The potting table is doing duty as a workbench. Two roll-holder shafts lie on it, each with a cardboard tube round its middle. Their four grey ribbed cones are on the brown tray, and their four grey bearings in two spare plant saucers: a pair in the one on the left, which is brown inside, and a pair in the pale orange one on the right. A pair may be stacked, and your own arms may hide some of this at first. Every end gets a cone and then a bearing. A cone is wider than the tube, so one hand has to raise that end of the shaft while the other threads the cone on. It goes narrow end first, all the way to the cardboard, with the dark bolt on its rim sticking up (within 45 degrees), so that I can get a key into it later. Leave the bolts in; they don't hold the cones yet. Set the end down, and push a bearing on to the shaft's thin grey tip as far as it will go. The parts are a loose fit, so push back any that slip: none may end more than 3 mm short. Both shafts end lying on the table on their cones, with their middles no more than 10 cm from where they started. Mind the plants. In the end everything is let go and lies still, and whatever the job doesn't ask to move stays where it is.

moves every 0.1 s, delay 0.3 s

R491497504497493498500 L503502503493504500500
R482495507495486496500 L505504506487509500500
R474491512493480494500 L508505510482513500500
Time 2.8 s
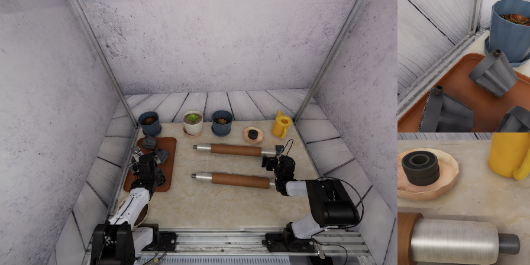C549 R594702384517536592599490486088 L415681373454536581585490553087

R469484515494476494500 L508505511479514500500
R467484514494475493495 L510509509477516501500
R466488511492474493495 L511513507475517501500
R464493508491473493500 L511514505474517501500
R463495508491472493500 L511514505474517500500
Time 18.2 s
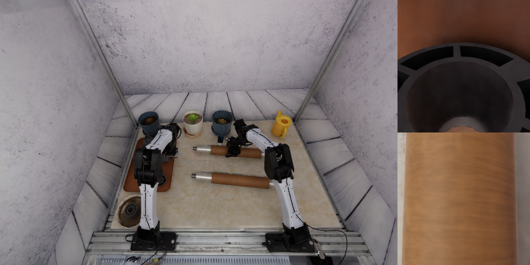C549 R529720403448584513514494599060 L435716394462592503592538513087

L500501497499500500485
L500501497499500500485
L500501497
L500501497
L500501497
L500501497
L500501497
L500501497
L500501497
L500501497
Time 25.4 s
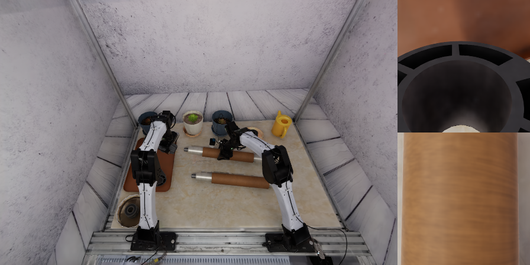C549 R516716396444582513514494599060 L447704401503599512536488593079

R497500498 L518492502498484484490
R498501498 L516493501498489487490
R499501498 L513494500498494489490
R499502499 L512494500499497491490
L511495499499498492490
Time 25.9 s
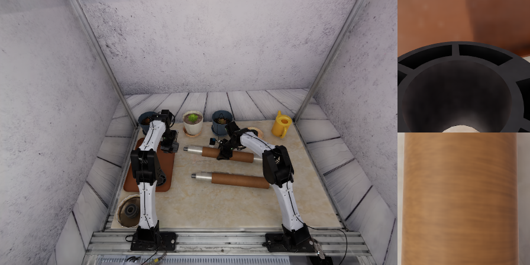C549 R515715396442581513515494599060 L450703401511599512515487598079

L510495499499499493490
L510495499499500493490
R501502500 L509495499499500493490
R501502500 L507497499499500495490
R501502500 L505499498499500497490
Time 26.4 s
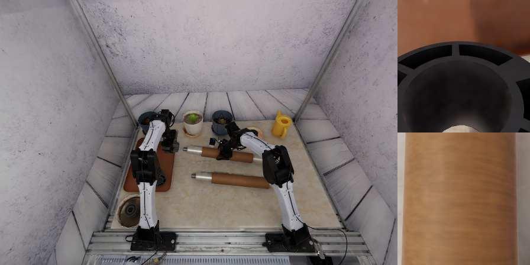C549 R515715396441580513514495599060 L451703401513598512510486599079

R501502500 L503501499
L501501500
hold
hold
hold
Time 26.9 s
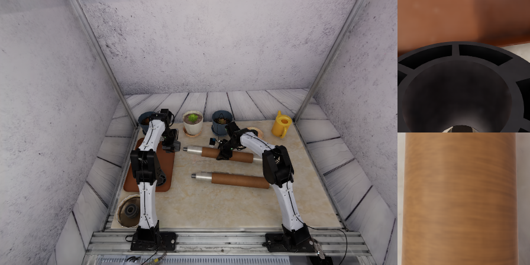C549 R515715396441580513514495599060 L453702401518598511509487599079

hold
L499505501
L499511501
L498515502
L498515500
L499512501
L500512501
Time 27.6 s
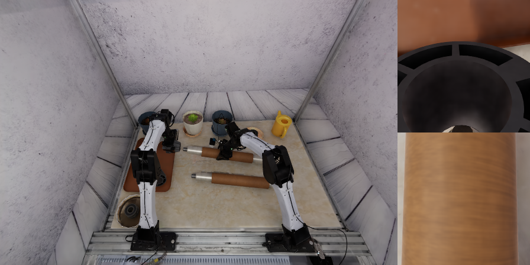C549 R515715396441580513514495599060 L453702401518598511509487599079

L501512500
L504510499
L507508499
L507505499
L506505498
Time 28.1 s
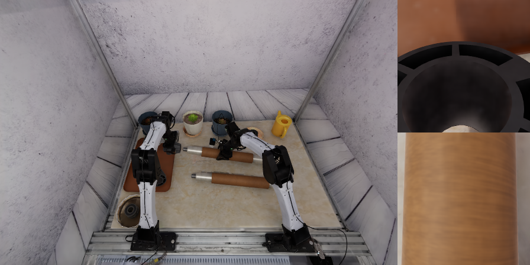C549 R515715396441580513514495599060 L453707402518598511509487599079

L505505497
L503504497
L502503497
L502503497
L502502497
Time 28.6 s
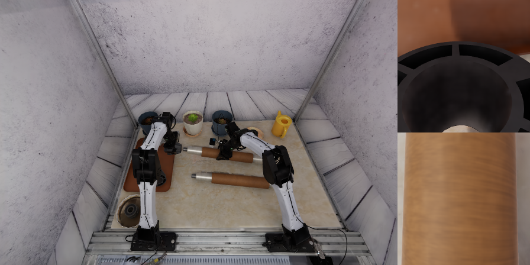C549 R515715395441580513514495599060 L454708402518598511508487599079

L502500498
L501497500
L500496501
L499496501
L499496500
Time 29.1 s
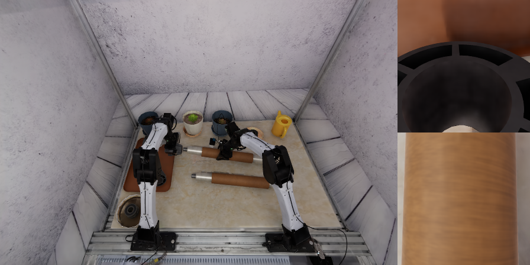C549 R515715395441580513514495599060 L454710401518598510509488599079

L499496501
L499496500
L499496500
L505497500
L511498499
L515498498
L517499498
L514498498
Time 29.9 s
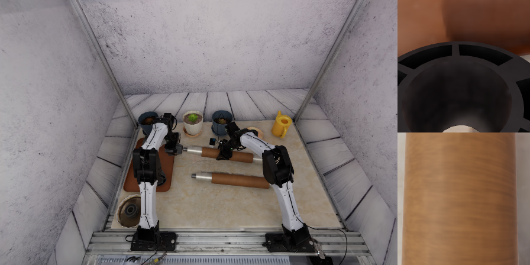C549 R515715395441580513514495599060 L455710401518598511509488599079

L508497500
L506498500
L506497500
L509498499
L510498498
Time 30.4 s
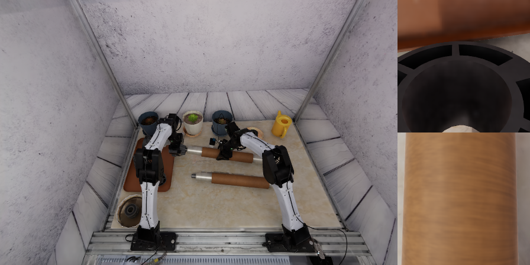C549 R515715395441580513514495599060 L460711401518598510509488599079

L508498498
L504497499
L501496500
L500496501
L500496500
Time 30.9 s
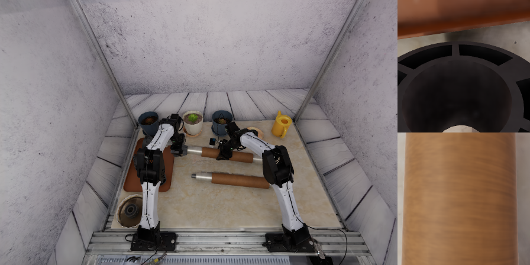C549 R515715395441580513514495599060 L463711400518598510509488599079

L500496500
L500496500
L500496501
L500497500
hold
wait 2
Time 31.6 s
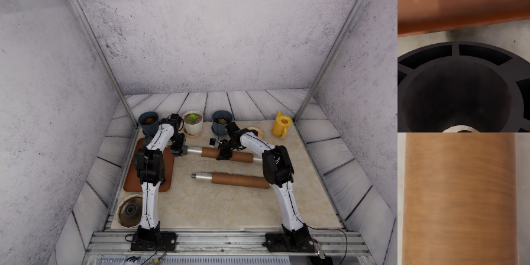C549 R515715395441580513514495599060 L463710400518598511509488599079

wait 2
L503501500
L505501499
L507501499
L508502499
L508502499
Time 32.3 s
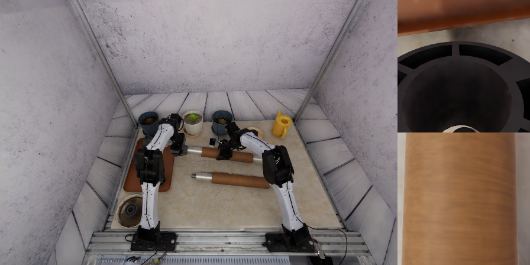C549 R515715395441580512514495599060 L463710400518598511509487599079

L508502499
L508502500
L508502499
L506502500
L503502500
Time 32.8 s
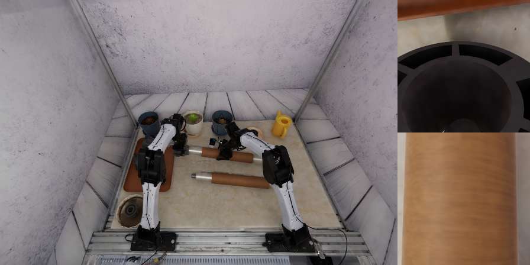C549 R515715395441580512514495599060 L466710400518598511509487599079

L501502500
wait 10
L507502500
L514503499
L523504498
L529505497
L533506497
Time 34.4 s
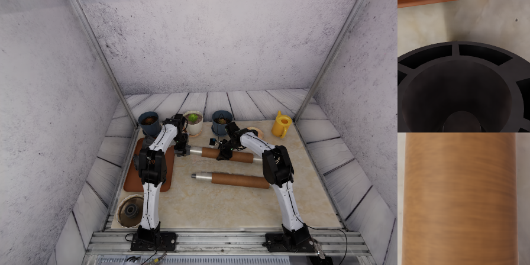C549 R515715395441580512514495599060 L468710400518598512509486599079

L535506497
L527506498
L524505498
L521505499
L516505500
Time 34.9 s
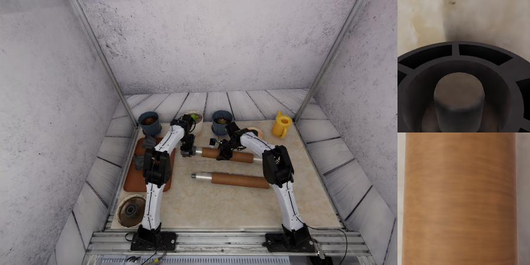C549 R515715395441580512514496599060 L476710399516598513509485598079

L518505499
L520505498
L520505498
R499503501500500499490 L519508498498500496490
R499505501500501498490 L519510497498500495490
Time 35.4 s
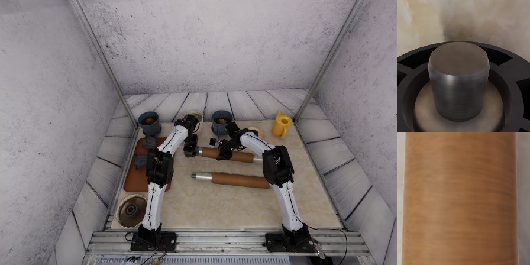C549 R515715395441580512514495599060 L480711398516598513509486599079

R498508501500501497490 L519512497498500493490
R498510501500501496490 L519515496497500492490
R497512500499500496490 L517516495497500492490
R495512500499500497490 L516515495496500492490
R494509499 L515511494496500492490
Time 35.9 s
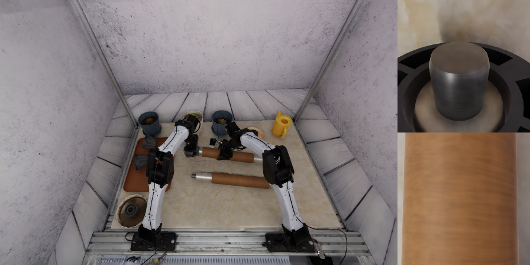C549 R515715396442580513514494599060 L481711399515598514509485598079

R493507500 L515507495496500493490
R493506500 L514506494496500493490
R493506500 L514505494496500493490
R493506500 L514505494496500494490
R493506500 L513505494497501494490
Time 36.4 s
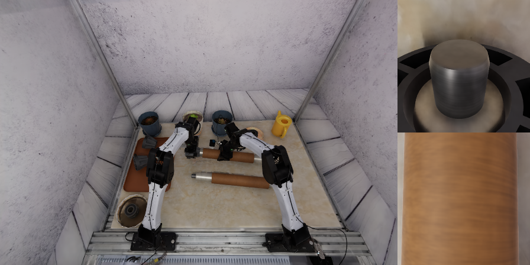C549 R516717396446583514514493599060 L482715399517598514509485598079

R493505500 L513505494497501494490
R494505500 L513504494497501494490
R494504500 L512502494497501495490
R495504500 L512502494497501495490
R495504500 L512502494497501495490
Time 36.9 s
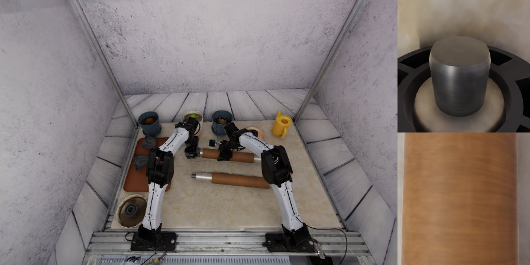C549 R516718396446583513514493599060 L482716399518597514508485599079

R495504500 L512502495497501495490
R495504499 L512502495497501495490
R495504500 L512502495497501495490
R495504500 L512502495497501495490
R495504500 L512502494497501495490
R495504500 L512502495497501495490
R495504500 L512502495497501495490
R493504500 L512502495497501495490
R492504500 L513502495497501494490
R491503500 L514502495497501494490
R490503500 L515501495497501493490
R489503500 L516501495497501493490
R488503500 L516501495497501493490
R487503500 L517501495497501492490
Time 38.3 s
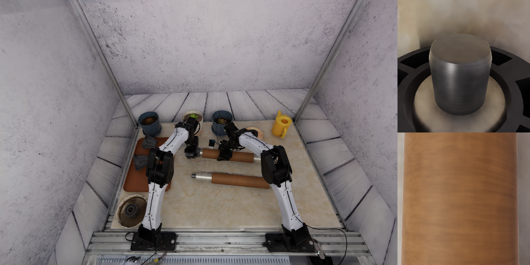C549 R516718396446584513514494599060 L482716399518597513508485599079

R486503501 L518501496497501492490
R486503501 L518501495497501492490
R487503500 L518501495497501492490
R488503500 L518501495497501493490
R491503499 L517501495497501493490
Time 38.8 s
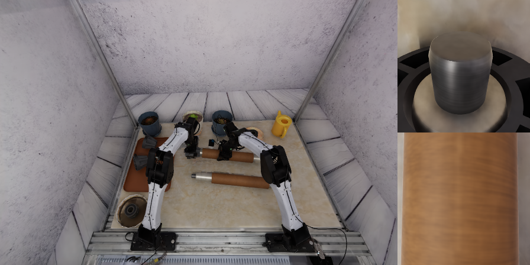C549 R515718396447584512513494599060 L482716399519597513507485599079

R491503499 L516501495497501493490
R491503499 L516501495497501493490
R491503499 L516501495497501493490
R491503499 L516501495497501493490
R491503499 L516501495497501493490
R491503499 L517501495497501493490
R491503499 L516501495497501493490
R491503499 L516501495497501493490
R491503499 L516501495497501493490
R490502499 L516501495497501493490
R489501499 L516501495497501493490
R489500499 L516501495497501493490
R488499500 L516501495497501493490
R488498500 L516501495497501493490
R487497500 L516501495497501493490
R489497499 L516502495497501494490
R491497499 L514502496498501495490
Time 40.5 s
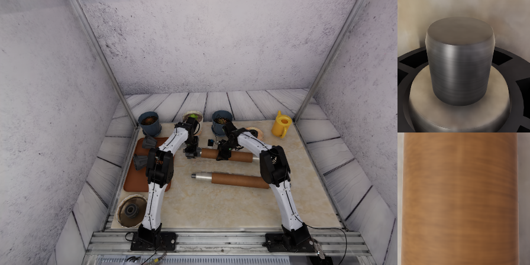C549 R514718396447584512513494599060 L483715399520597513507485599079

R491497499 L514502496498501495490
R491497499 L514502496498501495490
R491497499 L514502496498501495490
R491497499 L514502496498501495490
R491497499 L514502496498501495490
R491497499 L514502496498501495490
R491497499 L514502496497501495490
R491497499 L514502496498501495490
R491497499 L514501496498501495490
R491497499 L514502496498501495490
R491497499 L514502496498501495490
R491497499 L514502496498501495490
R491497499 L514502496498501495490
R491497499 L514502496498501495490
R491497499 L514502496498501495490
R491497499 L514502496498501495490
R491497499 L514502496498501495490
R491497499 L514502496498501495490
R491497499 L514502496498501495490
R491497499 L514502496498501495490
R489497499 L511501496498501495490
R487497499 L507501497498501495490
R487497500 L505501497498501495514
R487497500 L502501497498501495510
R488497499 L501502497498501497508
R493497497 L485505501500500505500
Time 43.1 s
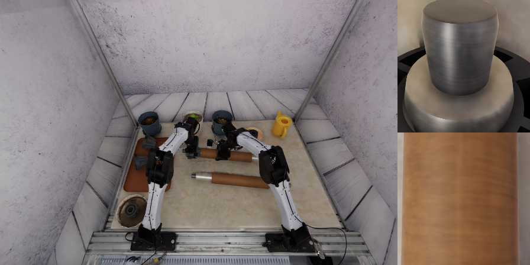C549 R513718396447584512513494599060 L483715399522597513507486599079

R500498495499498502490 L476506504501499509500
R505500495499498502490 L474506505502499510500
R508501495499498502523 L472492504504498509500
R510502494499498502523 L471478502507498508500
R510502494499498502521 L468465500509498507500
